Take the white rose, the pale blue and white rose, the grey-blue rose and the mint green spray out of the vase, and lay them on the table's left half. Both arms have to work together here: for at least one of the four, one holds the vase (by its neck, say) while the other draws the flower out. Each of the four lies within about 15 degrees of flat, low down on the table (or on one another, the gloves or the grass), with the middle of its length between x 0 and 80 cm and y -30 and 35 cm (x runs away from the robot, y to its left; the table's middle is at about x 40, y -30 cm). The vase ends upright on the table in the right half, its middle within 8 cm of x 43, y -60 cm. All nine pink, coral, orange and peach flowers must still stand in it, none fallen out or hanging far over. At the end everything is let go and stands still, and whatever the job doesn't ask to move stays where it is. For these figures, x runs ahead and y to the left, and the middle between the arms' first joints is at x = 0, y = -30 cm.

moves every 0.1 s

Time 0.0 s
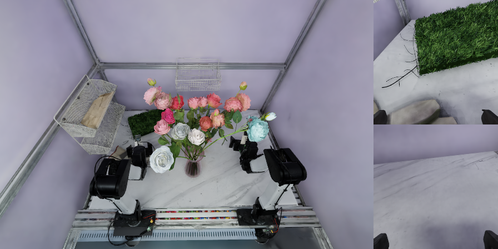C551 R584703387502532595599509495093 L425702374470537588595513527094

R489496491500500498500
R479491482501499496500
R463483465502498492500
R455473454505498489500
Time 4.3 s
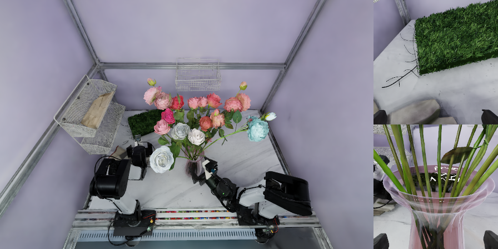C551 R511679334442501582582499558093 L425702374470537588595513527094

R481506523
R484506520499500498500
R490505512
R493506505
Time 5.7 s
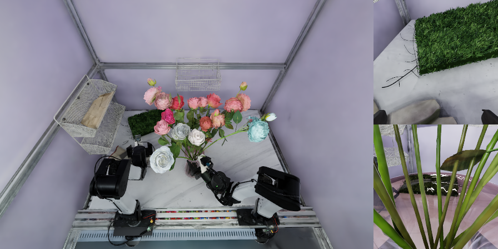C551 R507679340443501582582499557067 L425702374470537588595513527094

R501507499
R501507499
R500507499
R500507499
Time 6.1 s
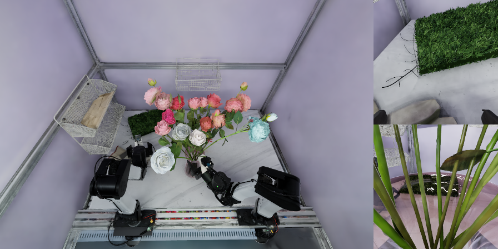C551 R507679339443501582582500557067 L425702374470537588595513527094

R500507500
R501498500
R500488500
R502481502499503498490
R503474505500506499490
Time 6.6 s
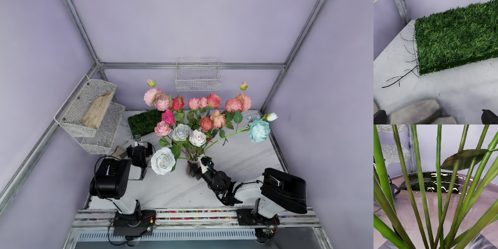C551 R508679339442505581581499558068 L425702374470537588595513527094

R503474509502510500490
R505474513504515502490
R509474517505520503490 L510492496502502500488
R514474521506525504490 L520484493504504499488
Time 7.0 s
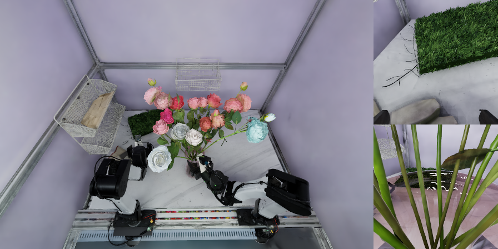C551 R508679340448509585585497552068 L426702373471537588596513526086

R516474525506528504490 L535470486508508499482
R518474525506529504490 L546458482511510498488
R520474524506530504490 L551453477512511497482
R520474522506530504490 L551454474512511497487
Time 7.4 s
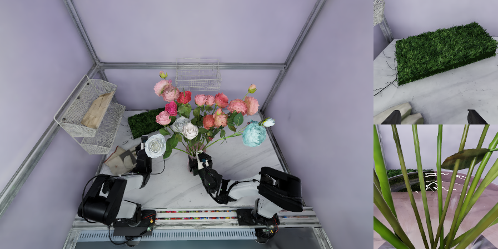C551 R511679345467508594594496533068 L443688367486525596599508512063

R519474521506528504490 L548457470511511497481
R519474519506527504490 L546461467509511497488
R517474516506524504490 L542461464509512496482
R516474514506522504490 L540460462510513496488
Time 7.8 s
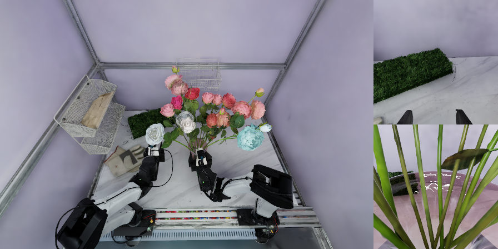C551 R513678350485507599599495515068 L461671357505510599600502495040

R514476512506519504490 L536461459510513495487
R512478510505517504490 L535462457511514495493
R510483508505514504490 L532460457513515495500
R509488506505511504490 L531457458515515496500
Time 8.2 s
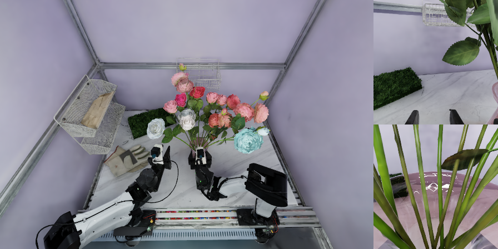C551 R515678351494505600600495506068 L474658344524496597597495476031

R507493505504509503490 L530457462517517496500
R505498504504507502490 L531454464519518496500
R504502504503505500490 L529459471518519497500
R502506503502504499490 L531464474518521499500
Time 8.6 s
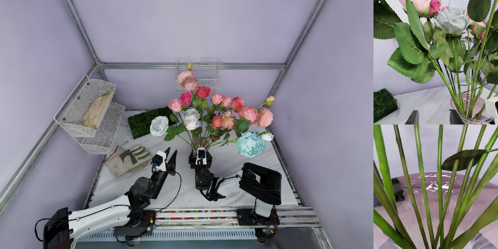C551 R516679352499502600600499501068 L484646332541479589590496457031

R502505503501503498490 L531468484516520500500
R502505503500503498490 L532470490514518501500
R502505503499502498490 L527472497511513500500
R502505503499502498490 L521470501509509497500
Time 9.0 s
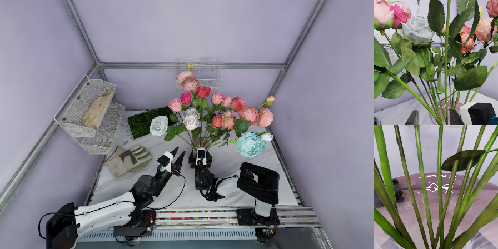C551 R516679352500500600600499500068 L494642330557473578581504442031

R502505503499502498490 L512473500508506496500
R502505503499503498490 L505477498506504496500
R502505502499502498490 L501480496505503496500
R502505502499502498490 L499479496505502496500
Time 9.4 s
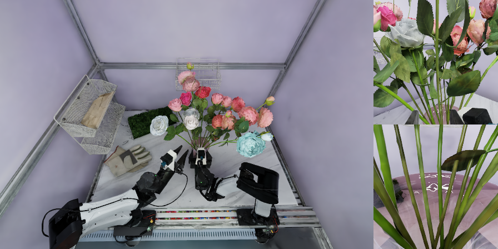C551 R516679352500500600600499500068 L497641331560473575579506439031

R502505502 L499481497505501496500
R502505502 L499481498504501496500
R502505502 L498484498504501496500
R502505502 L499490499502500498500
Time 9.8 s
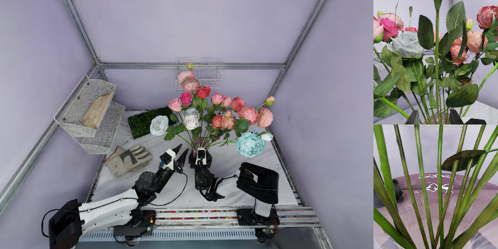C551 R516679352500500600600499500068 L497637330560468574579505439031

R502505502 L499497499
R502505502
R502505502
R502505502 L501502500
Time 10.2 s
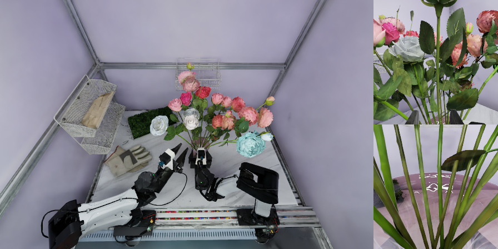C551 R516679352500500600600499500068 L497636330559467573579505439031

R502505502 L501502501
R502505502 L500502501
R502505502 L500502502
R502505502 L500502501
R502505502 L500502501
R502505502 L501503501
R502505502 L500502501
R502505502
R502505502
R502505502 L507495506501502499500
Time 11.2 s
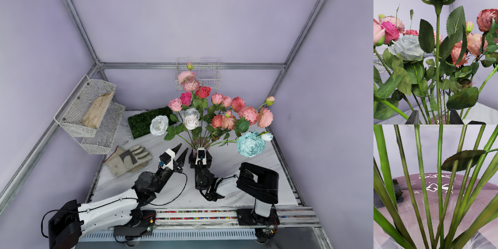C551 R516679352500500600600499500067 L497636330559467574579506439031

R502505502 L513489512501503497500
R502505502 L519485519501502497500
R502505502 L522485521500503497500
R502505502 L522486522500503498500
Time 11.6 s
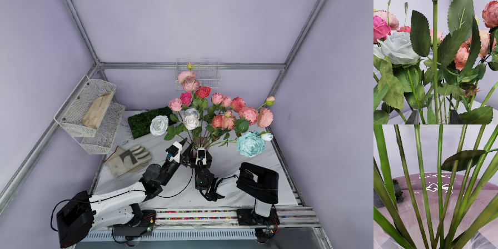C551 R516679352500500600600499500067 L503635338560470574579506439031

R502505502 L519482522501502496500
R502505502 L517484520501502496500
R502505502 L515488518501502497500
R502505502 L508491509501502497500
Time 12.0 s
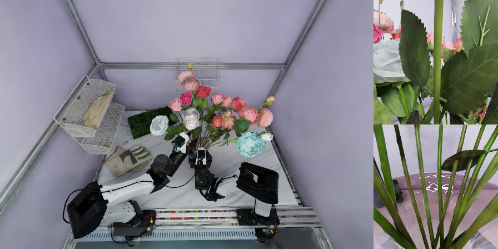C551 R516679352500500600600499500067 L508632345559470575579505439031

R502505502 L503492503501502497500
R502505502 L499495496501502497470
R502505502 L496497493501502497470
R501505502 L496498494501502498488
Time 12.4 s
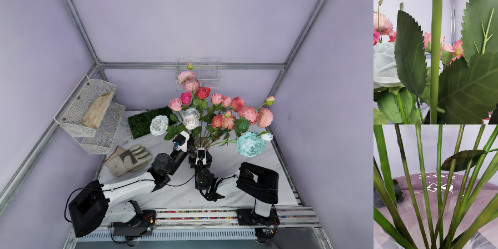C551 R516679352500500600600499500067 L509630345560469574579504438002

R502505502 L496499495
R502505502 L496501496
R502505502 L497502496
R502505502 L497503497
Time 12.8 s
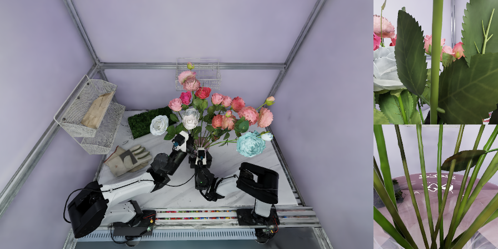C551 R516679352500500600600499500067 L509629345559468574579504438001

R502505502 L497503497
R502505502 L498503497
R502505502 L498503499
R502505502 L499503500
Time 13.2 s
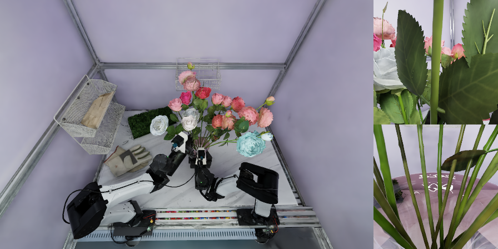C551 R516679352500500600600499500067 L508629344560467573578504438001

R502505502 L500503500
R502505502 L500503501
R501505502 L500503501
R502505502 L500503501
R502505502 L501503501
R502505502 L501503501
R502505502 L501503501
R502505502 L501503501
R502505502 L501502500498499506500
R502505502 L502502499496498511500
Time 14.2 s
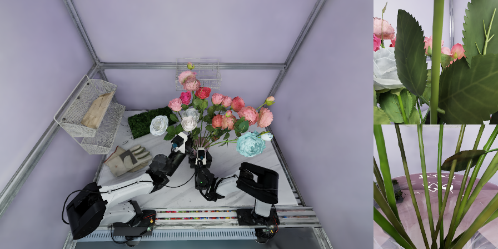C551 R516679352500500600600499500067 L508629344561468573578504437001

R502505502 L501488495497497513500
R502505502 L501473493500495514500
R503505502499502498490 L498459489504494513500
R503505502499502498490 L496452486506493511500
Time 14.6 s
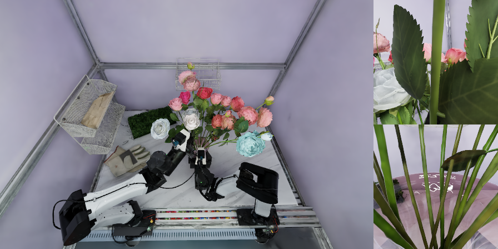C551 R516679352500500600600499500067 L509620340563473573577511437001

R503505502499502498490 L493450484506494510500
R503505502499502498490 L492448483505495509500
R503505501499502498490 L488444485504495507500
R503505502499502498490 L486441488502496506500
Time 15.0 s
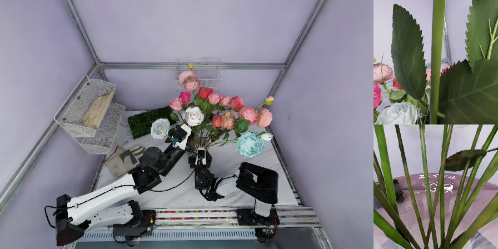C551 R516679352500500600600499500067 L508603333564473572576517438001

R503505502499502498490 L483437489502496504500
R503505501499502498490 L482435489501496503500
R503505502499502498490 L480431488503497498500
R503505502499502498490 L481428487505497493500
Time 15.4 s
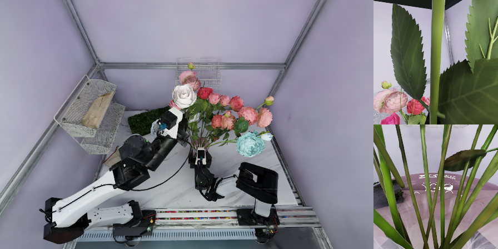C551 R516679352500500600600499500067 L501579329562468572578517440001

R503505502499502498490 L489453492504498495500
R503505501499502498490 L497476495502499497500
R503505501498502498490 L501493499
R503505502498502498490 L502495499
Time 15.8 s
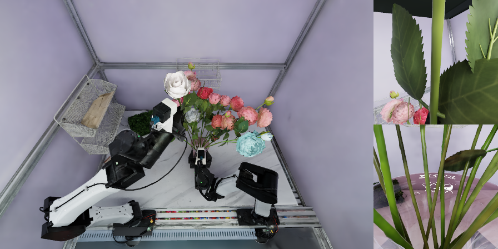C551 R516679352500500600600499500067 L499572328559466573580517442001

R503505502499502498490 L501493499
R503504501 L500491498502501498500
R503504501 L499490497502501498500
R503504501 L498490497502501497500
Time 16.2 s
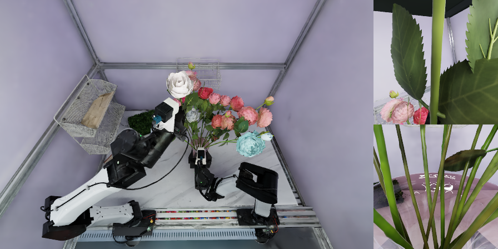C551 R516679352500500600600499500067 L500572328559466573580517443000

R503505501 L498492497501501497500
R503505501 L499495498
R503505501 L499496498
R503505501 L499497499
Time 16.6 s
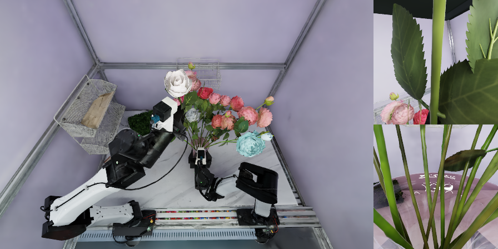C551 R516679352500500600600499500067 L500571327559465572580516442000

R503505501 L499498499
R503505501
R503505501
R503505501
